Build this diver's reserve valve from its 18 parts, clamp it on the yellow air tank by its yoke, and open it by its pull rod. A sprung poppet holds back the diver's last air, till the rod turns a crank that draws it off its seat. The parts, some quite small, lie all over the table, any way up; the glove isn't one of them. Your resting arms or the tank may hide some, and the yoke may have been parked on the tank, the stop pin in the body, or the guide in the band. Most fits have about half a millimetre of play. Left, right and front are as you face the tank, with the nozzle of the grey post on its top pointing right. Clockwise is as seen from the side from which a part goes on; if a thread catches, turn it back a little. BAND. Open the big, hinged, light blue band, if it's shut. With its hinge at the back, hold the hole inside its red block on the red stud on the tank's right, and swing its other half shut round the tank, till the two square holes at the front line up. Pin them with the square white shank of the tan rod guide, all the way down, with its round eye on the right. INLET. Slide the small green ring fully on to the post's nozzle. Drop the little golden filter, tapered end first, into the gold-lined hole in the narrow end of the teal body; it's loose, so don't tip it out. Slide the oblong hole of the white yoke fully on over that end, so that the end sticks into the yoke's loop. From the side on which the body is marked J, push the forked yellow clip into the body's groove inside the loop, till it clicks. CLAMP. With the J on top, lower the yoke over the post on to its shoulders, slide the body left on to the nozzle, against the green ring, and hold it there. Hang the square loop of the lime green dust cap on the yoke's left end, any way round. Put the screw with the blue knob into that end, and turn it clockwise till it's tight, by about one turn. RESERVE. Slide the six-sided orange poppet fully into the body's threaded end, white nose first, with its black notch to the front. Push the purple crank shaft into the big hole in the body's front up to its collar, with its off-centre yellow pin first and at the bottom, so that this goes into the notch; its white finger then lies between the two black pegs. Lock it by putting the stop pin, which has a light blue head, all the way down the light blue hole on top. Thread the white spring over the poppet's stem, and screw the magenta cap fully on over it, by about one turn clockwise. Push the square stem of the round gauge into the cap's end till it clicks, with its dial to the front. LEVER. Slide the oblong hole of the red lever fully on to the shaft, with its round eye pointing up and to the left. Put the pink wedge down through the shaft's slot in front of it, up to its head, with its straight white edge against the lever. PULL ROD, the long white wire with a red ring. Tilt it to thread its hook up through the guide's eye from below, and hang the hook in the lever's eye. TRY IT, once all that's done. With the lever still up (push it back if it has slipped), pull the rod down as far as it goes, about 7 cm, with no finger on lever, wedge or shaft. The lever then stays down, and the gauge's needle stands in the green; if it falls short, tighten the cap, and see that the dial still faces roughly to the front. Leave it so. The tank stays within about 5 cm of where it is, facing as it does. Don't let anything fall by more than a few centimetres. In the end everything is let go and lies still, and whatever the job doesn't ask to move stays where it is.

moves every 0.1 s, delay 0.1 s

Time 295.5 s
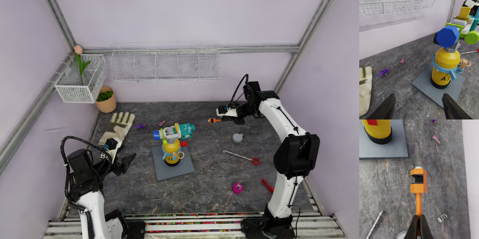C550 R551669386439577520490467594007 L449664344557530576580502440062

R470465467518496495494
R475475474513498496494
R479481481510499498494
R483488490507500499494
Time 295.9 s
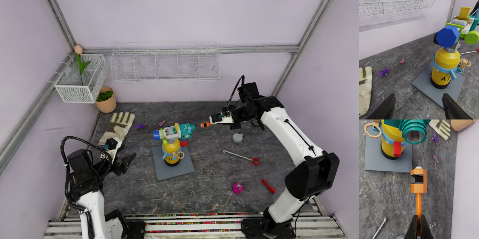C550 R540656372438574526481453586007 L449664344557530576580502440062

R484494493505501499494
R489496499504502498494
R495498503504503498494
R500498507504504498494
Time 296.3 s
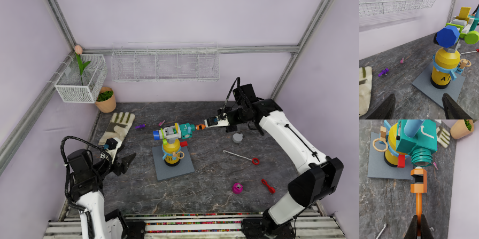C550 R535654368437573526478451585007 L449664344557530576580502440062

R502498508504504499494
R502498507504503499494
R501498506504503499494
R501498505503502499494
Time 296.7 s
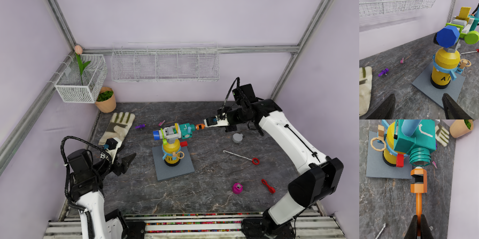C550 R535654369438574528479450584007 L449664344557530576580502440062

R500499503
R500500502
hold
hold
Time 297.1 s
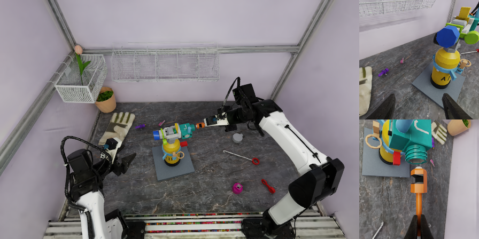C550 R535653370439573531480449583007 L449664344557530576580502440062

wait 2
R498501499
R496501498
R494501498499498499494
R493502498
R496501500
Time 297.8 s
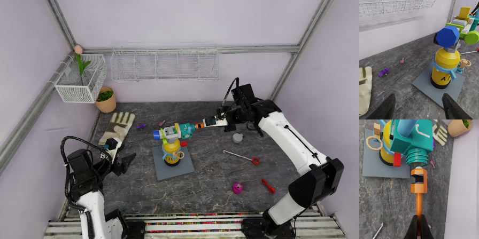C550 R534653369439573530479449583007 L449664344557529576580502440062

R498501501
R500501502
R500501502
R500501502
R500501502
R500501502
R500502502
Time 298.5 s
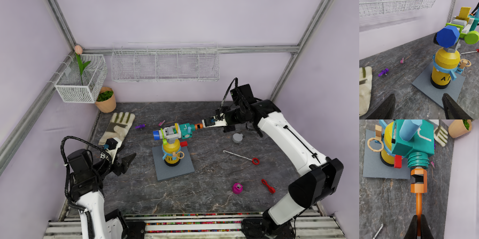C550 R533653369439573530479448583007 L449664344557529576580502440062

R500503502
R500503501
hold
hold
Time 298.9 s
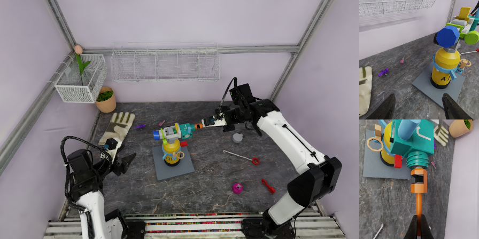C550 R533654369439574529478449583007 L449664344557529576580502440062

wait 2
R498500500499500500494
R496501500
R495501499
R494502498
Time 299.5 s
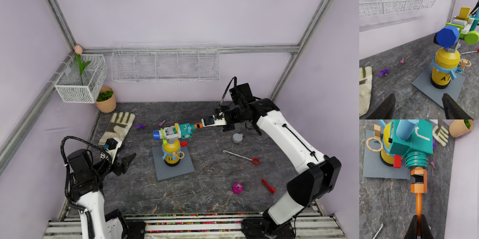C550 R533654369439574529478450584007 L449664344557529576580502440062

R492501497
R491501497
R492501498
R491500499
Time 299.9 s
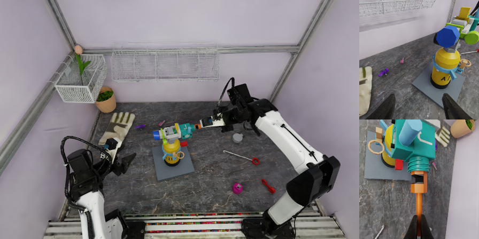C550 R531654368440575528478450584007 L449664344557529576580502440062

R490500499
R490500499
R490500499
R489500500
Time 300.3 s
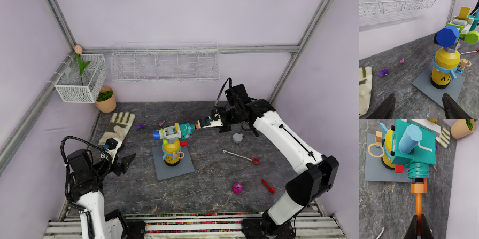C550 R529654368440575528478451584007 L449664344557529576580502440062

R490500500
R489500499
R489500498
R488500498
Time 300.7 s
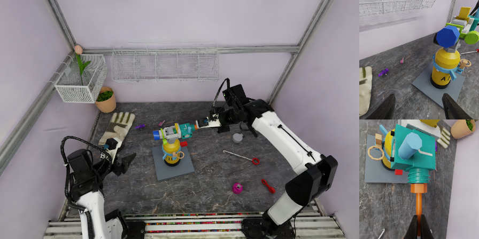C550 R527654367441575528478451584007 L449664344557529576580502440062

R486500498501499502494
R483500497
R482500497501498503494
R480500496501498503494
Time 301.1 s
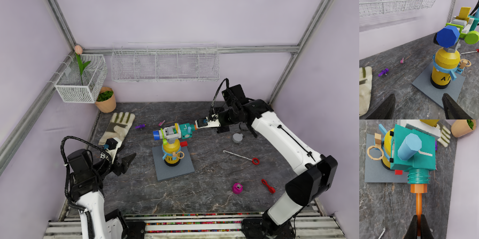C550 R527654367442576529479451585007 L449664344557529576580502440062

R477499496501497503494
R476499495501497504494
R474499495500497504494
R471499494500496505494
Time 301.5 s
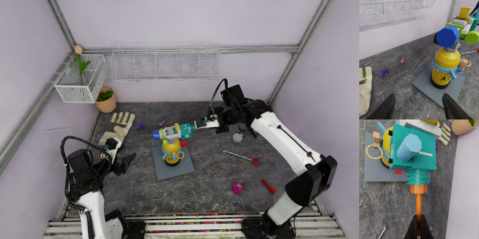C550 R527654367444577531479451585007 L449664344557529576580502440062

R470499494500496505494
R468499493500495506494
R465499493500494507494
R465499492499494508494
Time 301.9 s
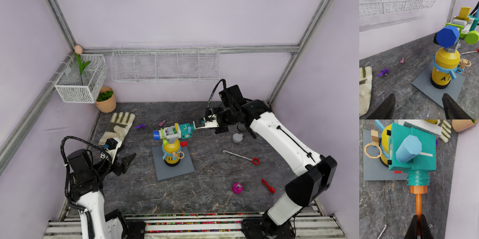C550 R527654367446578532480451585007 L449664344557529576580502440062

R466499493499493508494
R466499493499493509494
R466499493499492509494
R466499493499492509494
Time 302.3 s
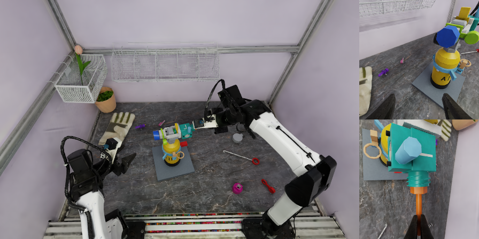C550 R526654367447578533480451585007 L449664344557529576580502440062

R466499493499492509494
R466499493499492509494
R467499493499492509494
R474498494499494508494
R487497497499496506494
R487497497500496506494
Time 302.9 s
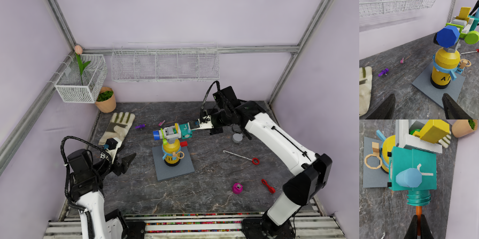C550 R521654366444577531479451584007 L449664344557529576580502440062

R490498498500497505494
R493498499500497505494
R496498500500498505494
R499499501500498505494
R501499502501499505494
R503499502501499504494
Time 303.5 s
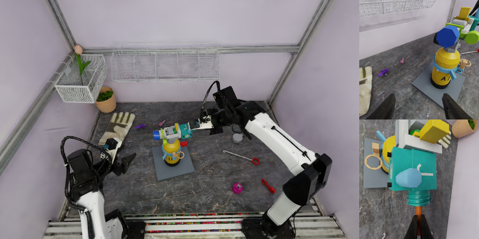C550 R521655366443577530479451585007 L449664344557529576580502440062

R503499501501499504494
R503500500501499504494
R502499499501499503494
R501497498
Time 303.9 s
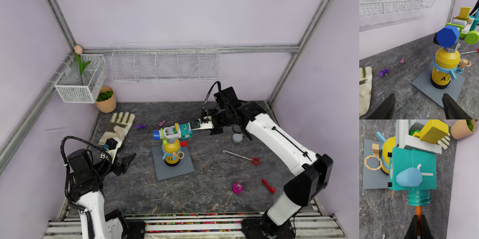C550 R521655366442576530479450584007 L449664344557529576580502440062

R500496499
R499496501
R499497502
R498499503
R498500502
R497501501
R497500499
R497499498
R495499498
R493498499
R490498498
R488498497
R487498497
R488498498
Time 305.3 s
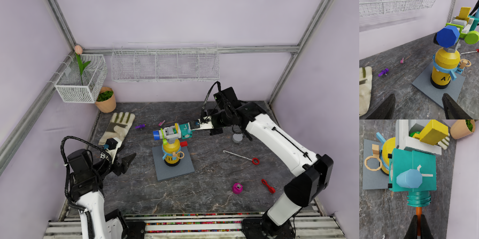C550 R520654366442575531480450584007 L449664344557529576580502440062

R490499498
R492499499
R492499499
R493498499
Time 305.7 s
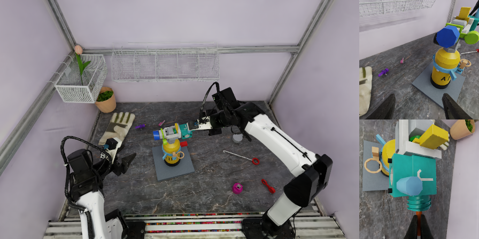C550 R519654365442575531480450584007 L449664344557529576580502440062

R493498499
R493499499
R494499499
R489495495500496504494
R484492492500494507494
R479490489499492508494
R475488486499490510494
R475488487499490510494
R476488487499490510494
R479488489499491509494
R481489490499492509494
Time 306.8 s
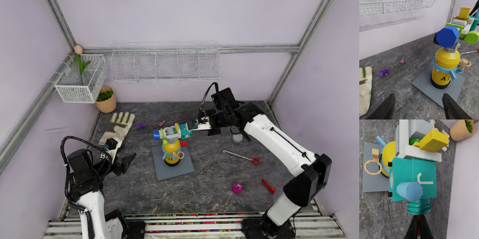C550 R518654365442575531480450584007 L449664344557529576580502440062

R482489491499492509494
R483490492500493508494
R484491492500493508494
R485491493500494508494
R488493495500495506494
R491494496500496505494
R493495498500497504494
R493495498500497504494
R496496499500498504494
R498497500500499503494
R501498502500500502494
R502499502
R502499502
R502499502
R502498502
R501499502
R501499502
R501498502
R501498502
R501498501
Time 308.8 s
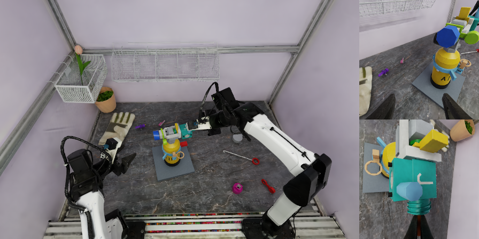C550 R518654365441575530480450584007 L449664344557529576580502440062

hold
hold
hold
R501498501
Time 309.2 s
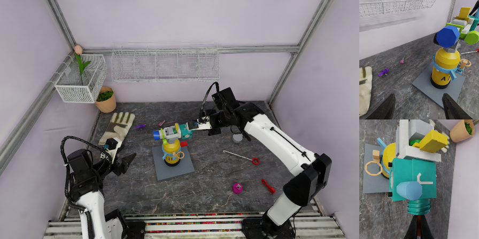C550 R518655365440574530480450584007 L449664344557529576580502440062

R501498501
R501499501
R501499501
R501499502
R501499502
R501499501
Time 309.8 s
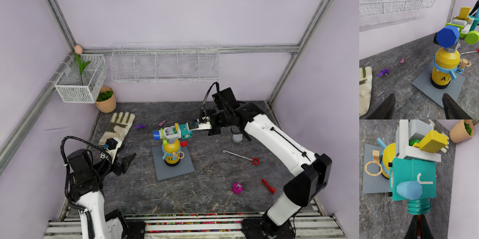C550 R518654365440574530480450584007 L449664344557529576580502440062

hold
R501499502
R501499501
R501499501
R501499501
hold
R501499501
R501499501501501499517 L493495507501497506500
R501499501501501499517 L487489514503495512500
R509492496498502499513 L477482530503493523475
R520489487494501497500 L470481542501491530475
R522483482490506498500 L484495559496499532486
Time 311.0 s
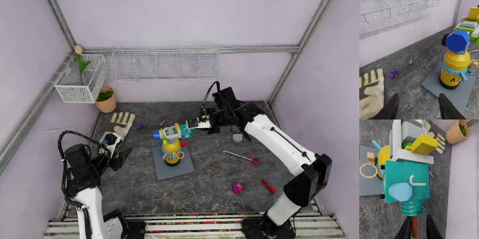C550 R518653367439572532482448584022 L445659349550533580581514443045

R521479478487511499500 L499509568492505533500
R513480473480519502519 L516527572491512531500
R507485472473526504519 L523538570493514530500
R503488471470530505510 L518546563498515530500
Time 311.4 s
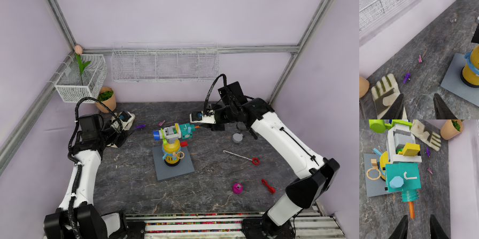C550 R521644364439572533496455589036 L448661372547553571568530433038

R503490471468533506500 L511551562501515530500
R504493475470533505500 L489557559505512530500
R505496478471532505500 L472558558508510530500
R501502482475527504500 L461553549509508526500
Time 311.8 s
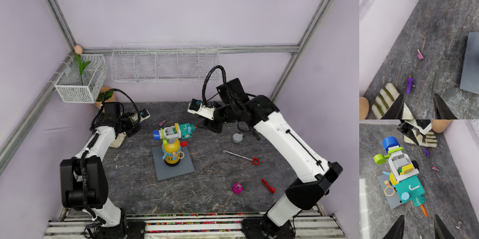C550 R518637358440572534527479594041 L452680391542567561546542422038

R498507485478523504500 L457547544510507523500
R495513489482517502500 L462540532508505518500
R494516491485512500500 L469538523505503513500
R497516494489508498500 L480534516502502509500
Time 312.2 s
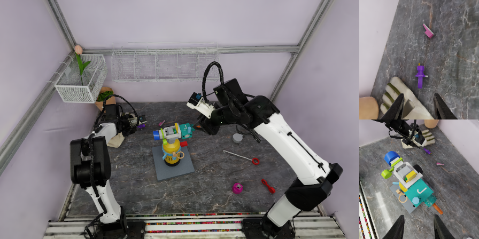C550 R516635355440573534547498588041 L440697402533572561531553421038

R500516497493504496500 L487532513500501506500
R502516499495502495500 L492521510500501505500
R502516499496501494500 L495511507500500503500
R502516498496500494500 L496504505
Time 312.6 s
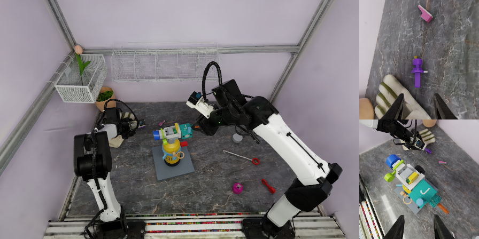C550 R515635354440572533551504586041 L437706404530574560527554420038

R502516498497500494500 L497502505
R503514498497499494500 L497504503
R503511497497499495500 L497505503
R503507497498499497500 L498505502
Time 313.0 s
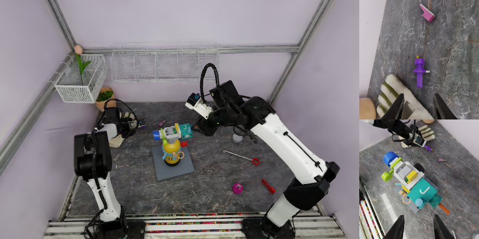C550 R515638354442575532552504585041 L437706405529574561527555421038

R502502497 L498505501
R502498498 L499503500
R501498498
R501498499
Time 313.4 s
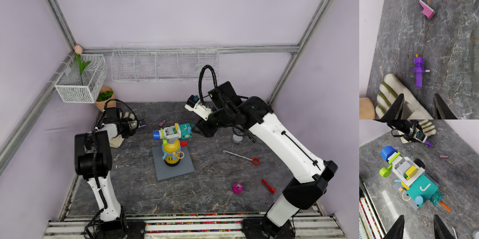C550 R515639354444577530552504585041 L436707405529574561527555421038

R500497499
R501497499
R501498499
R501498499
R501497499
R500495500
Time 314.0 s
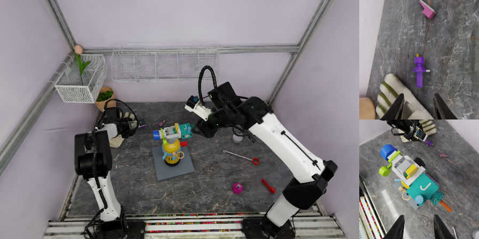C550 R515640354444577530552504586041 L436707406528574561527555421038

R500495500
R500496500
R500496500
R499497500
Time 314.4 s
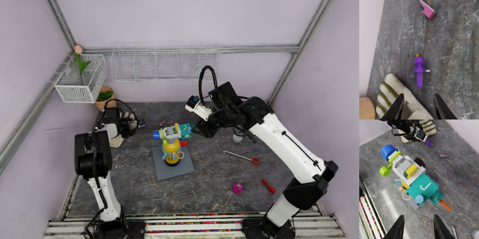C550 R516639353444577530552504586041 L436707406528574561527555421038

R499498501
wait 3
R495504503501500500500
R492509506503500499500
R488513508
R488518508
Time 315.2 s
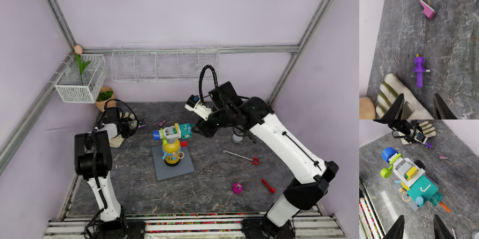C550 R515639354443576531551503586041 L436707406528574561527555421038

R491517508
R492517508
R492518508500501497500
R492519507499501497500
